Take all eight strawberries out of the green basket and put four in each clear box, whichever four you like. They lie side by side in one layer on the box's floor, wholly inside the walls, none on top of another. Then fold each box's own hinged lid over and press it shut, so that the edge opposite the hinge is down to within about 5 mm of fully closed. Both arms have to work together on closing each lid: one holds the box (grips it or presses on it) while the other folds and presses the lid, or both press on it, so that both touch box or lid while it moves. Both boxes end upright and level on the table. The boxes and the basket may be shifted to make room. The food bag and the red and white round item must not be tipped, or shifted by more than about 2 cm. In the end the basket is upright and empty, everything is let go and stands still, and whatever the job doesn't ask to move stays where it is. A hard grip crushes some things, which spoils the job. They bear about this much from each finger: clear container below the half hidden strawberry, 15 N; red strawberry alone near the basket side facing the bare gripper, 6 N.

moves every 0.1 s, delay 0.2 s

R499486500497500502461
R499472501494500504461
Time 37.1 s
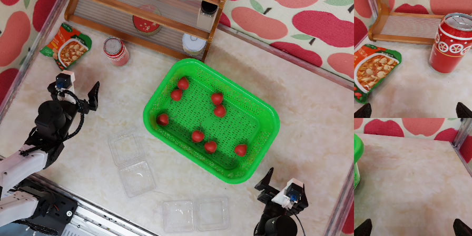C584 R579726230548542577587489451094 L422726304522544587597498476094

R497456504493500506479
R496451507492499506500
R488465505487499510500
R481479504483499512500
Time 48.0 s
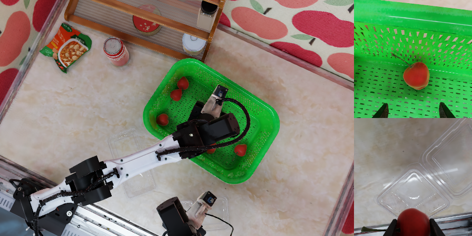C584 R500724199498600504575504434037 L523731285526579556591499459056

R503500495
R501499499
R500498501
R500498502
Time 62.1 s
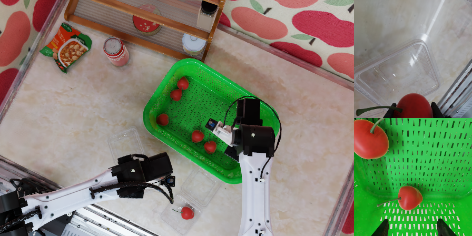C584 R545726253515599493552498585056 L464727226491597478497478403037

R499501499
hold
hold
hold
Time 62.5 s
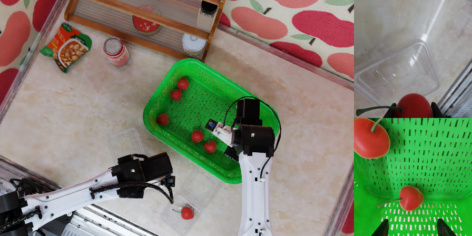C584 R545727252515599493552499585056 L464727226491597478497478403037

R501512498498501499500 L498509496
R503523496497501497500 L496518492
R504530496498501497500 L495522490499500500500
R505530500500501497500 L500521491
R505524506503501498500 L505518494500499497500
R505520509505501498500 L506518495500499496500
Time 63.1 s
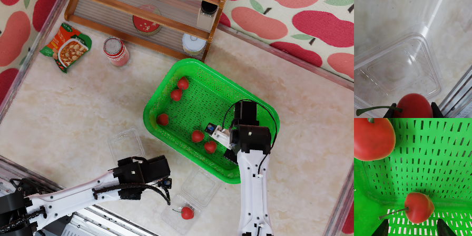C584 R546734249516598486552503585056 L461733224488597477496477403037

R505512509505501499500 L506518495500499497500
R504507508505501499500 L505518496
R503501509504501499500 L506512497
R502499507504501499500 L505509498
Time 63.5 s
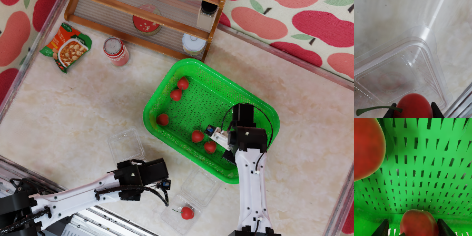C584 R547740249517598486553503585056 L461738222490597478496478403037

R501498506503501499500 L504505498499499500507
R501498506503501499500 L502504497498499500507
R501498505 L502491500499499501505
R501498504 L503478503
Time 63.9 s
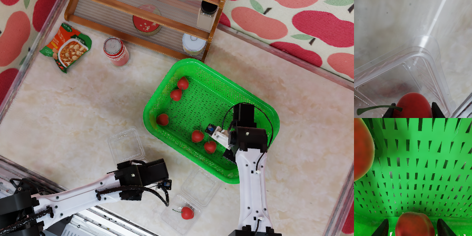C584 R547741249517598488553501585056 L462739222491597479496478402041

R500498503501500500484 L505469506504493497512
R500498502501500500484 L506464509509488494512
R500498502501500500491 L504464512513483492507
R500498502 L504464517515480490500
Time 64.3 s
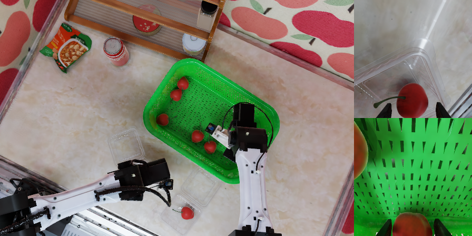C584 R547741250518598489553500585045 L463735223493598480498480402052

R498485503502500500500 L505468520515479490500
R495472504504500501500 L506472523515479490500
R492459504509499501500 L507474526515478489500
R489450501514498502500 L508475529515478487500
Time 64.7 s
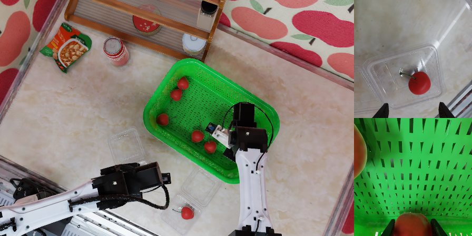C584 R547740251518598490553499585041 L465725227506600493514492401055

R486443497518498502500 L509475533515477486500
R482442496520498502500 L511474535515477485500
R477450494520497503500 L513475538515476484500
R473458492519496504500 L513475541514476484500
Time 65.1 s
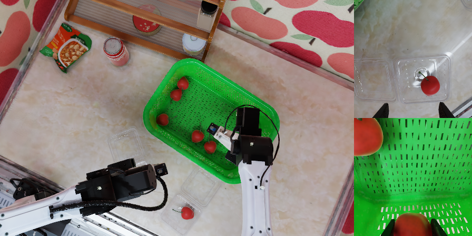C584 R547727250519598501554489584041 L466718233515599507532502405055

R471466485518493505500 L516475542513476484500
R470468482520491505500 L518474544513475483500
R469473478520489505500 L522474545512475483500
R468476477520487504500 L527472547512474482500
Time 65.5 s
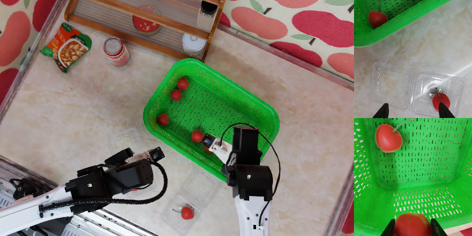C584 R541715245517597518551476583041 L468714243523595522552507415055

R467482478518486503500 L532475549511474482500
R466488478516485503500 L535481549511473483500
R465494478513485502500 L535490548509473485500
R465497477511486502500 L535493547509472487500
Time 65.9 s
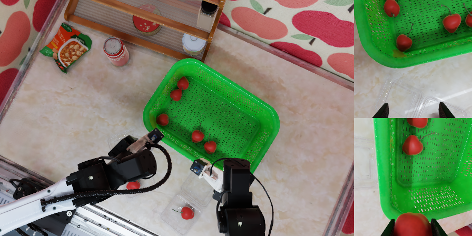C584 R533710233513594533544465583041 L473710254527590535570506429055

R464499477509486502500 L535498546508472488500
R465500477507487501500 L534500545508472488500
R465503477505488501500 L530506544508471489500
R466505476503489500500 L527509543508471491500
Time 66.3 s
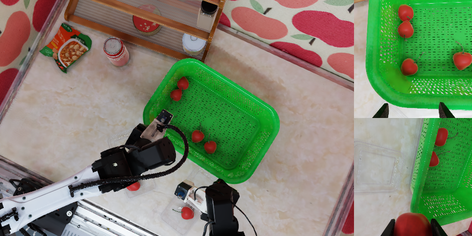C584 R524710224507591540533460585041 L483713264523586545585504448055

R467508476500490500500 L524512542508470492500
R468509475498491500500 L521515541508470493500
R469513474495492500500 L514518539508470495500
R472516473494493500500 L507518536508472497500
